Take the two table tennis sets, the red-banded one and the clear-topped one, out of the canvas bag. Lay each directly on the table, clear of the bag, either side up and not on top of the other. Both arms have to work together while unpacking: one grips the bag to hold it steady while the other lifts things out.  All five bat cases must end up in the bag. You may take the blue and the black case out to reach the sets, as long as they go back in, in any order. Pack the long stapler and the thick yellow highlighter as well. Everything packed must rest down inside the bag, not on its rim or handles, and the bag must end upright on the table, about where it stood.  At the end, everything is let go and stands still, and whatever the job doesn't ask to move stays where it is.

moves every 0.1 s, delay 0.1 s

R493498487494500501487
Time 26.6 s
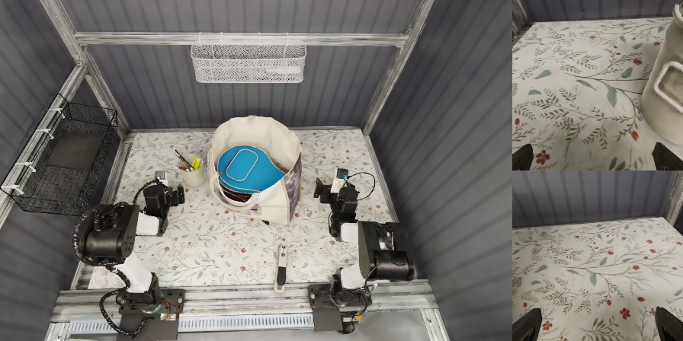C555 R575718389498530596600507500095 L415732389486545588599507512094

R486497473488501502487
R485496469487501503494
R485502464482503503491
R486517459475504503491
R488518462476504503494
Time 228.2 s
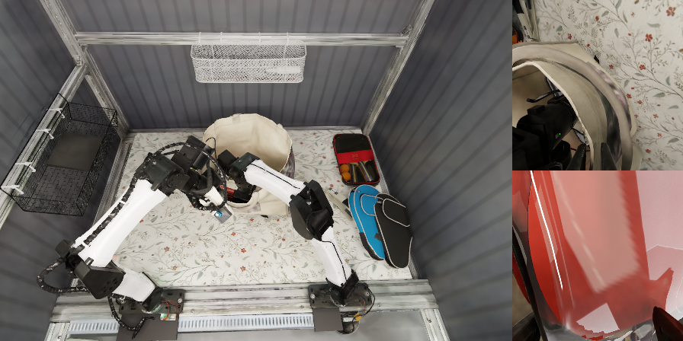C555 R498727379510595528528470591091 L480675345543587522430548447010

R498500505514499499500 L501510511503502504491
R499500505510499499500 L501510511503502504491
R501499506508499498500 L501510511503502504491
R503498507506499499500 L502510511503502504491
R504497509506499499500 L502510511503502504491
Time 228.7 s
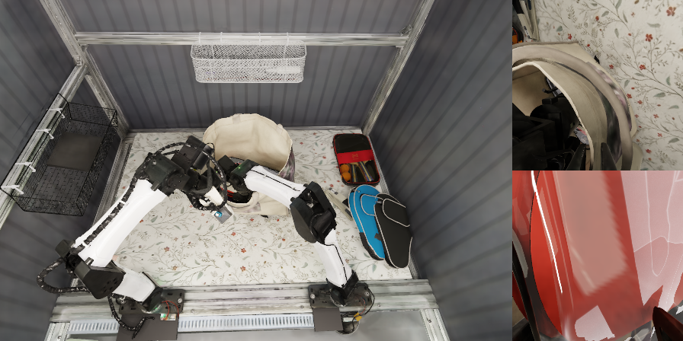C555 R497727380510592537527461588091 L480675345543587522430548447010

R504497511506499499500 L502510511503502504491
R503496512506499499500 L501510510503502504491
R504496511506500499500 L501510510503502504491
R504496511506500499500 L501510510503502504491
R504496511506500499500 L501510510503502504491
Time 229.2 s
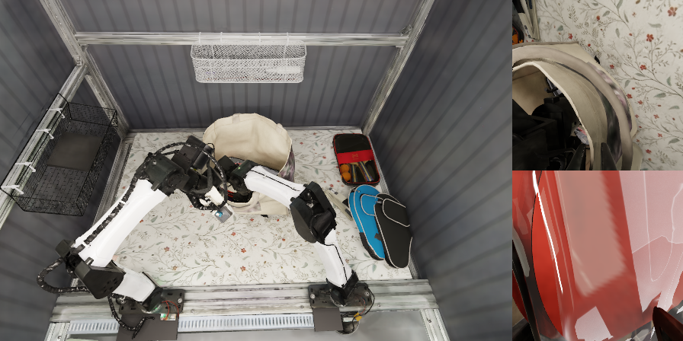C555 R497728381510592538526461588091 L480675346544587522430548447010

R504496510506500499500 L501510510503502504491
R504496510506500499500 L501510510503502504491
R504496510506500499500 L501510510503503504491
R504496509505501499500 L500510510503503505491
R503496508505501500500 L500510509503503505491
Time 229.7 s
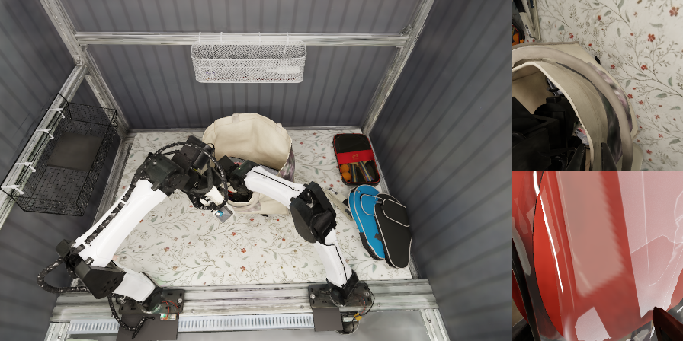C555 R497728381510591539524460588091 L480675346544587522431549447010

R503496507504501500500 L500510509503503505491
R503496506503501500500 L500510509503502505491
R502496505 L499510508502502505491
R501496504 L498510507502502505491
R499497501 L496509505501502505491
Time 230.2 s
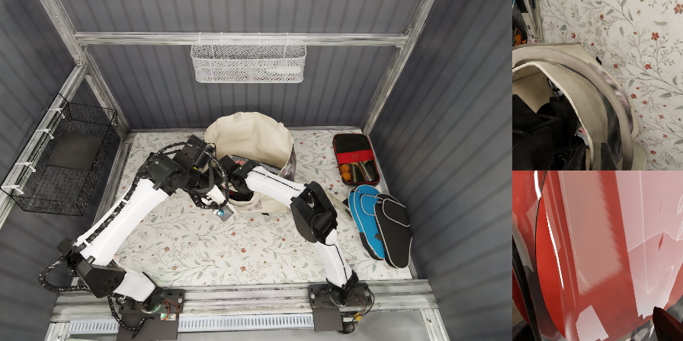C555 R498727384511590542525457587091 L482676347545586523431550448011

R498498498 L495509502501502506491
R497498497 L494509501500501506491
R497498497 L494508501500501505491
R497499497 L494508502500501505491
R497499497 L494508501500501505491
R497499497 L494508501500501505491
R497499497 L494508501500501505491
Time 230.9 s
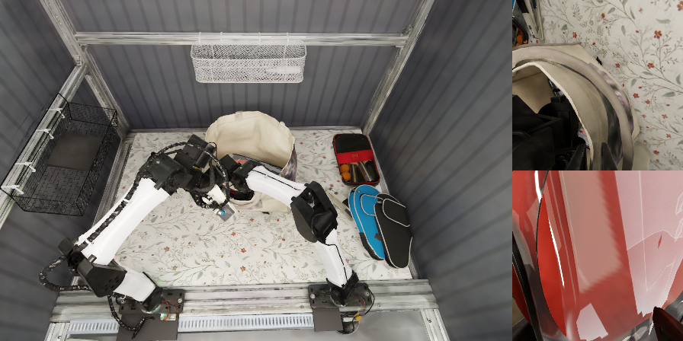C555 R499727384512590543525455586091 L482676348545586524430550450011

R497499497 L495508501500500505491
R497499497 L495507500500500504491
R497499497 L496507500499500504491
R498499497 L496507500499499504491
R499500497 L496507500499499504491
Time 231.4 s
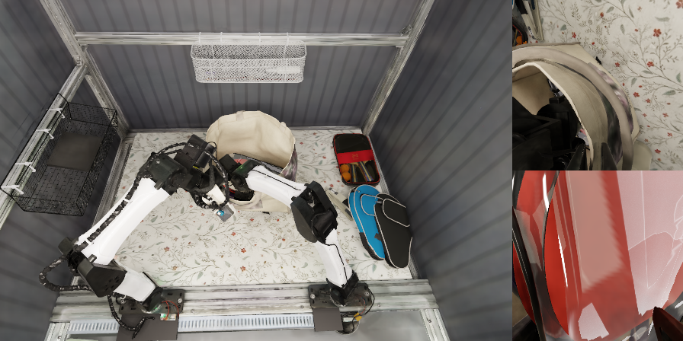C555 R499727384512589543525455586091 L482676348545586524429550451011

R499501498 L496507500499499504491
R499501498 L495507500499499504491
R499501498 L495507500499499504491
L496507500499499504491
L496507500499499504491
L496507500499499504491
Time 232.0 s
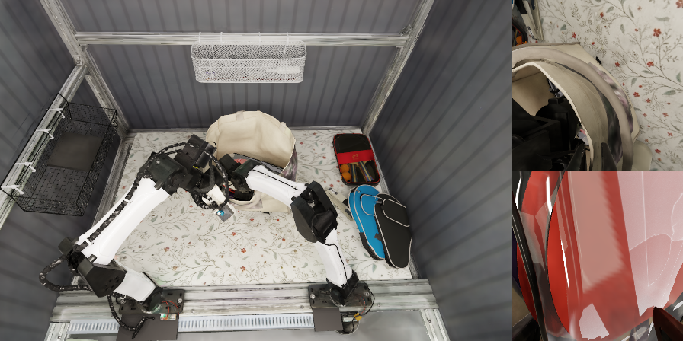C555 R498727384511590543525456586091 L482676348545586524429550451011

L495507500499499504491
L496507500499499504491
L496507500499499504491
L496507500499499504491
R503499498500499499500 L495507500499499504491
R506498497499497498500 L496507500499499504491
R509499496499495497500 L496507500499499504491
R511499495499493496500 L496507500499499504491
R513500494499492495500 L495507500499499504491
R516501493498491493500 L495507500499499504491
R518503493497492492500 L496507500499499504491
R519504494497493492500 L496506500499498504491
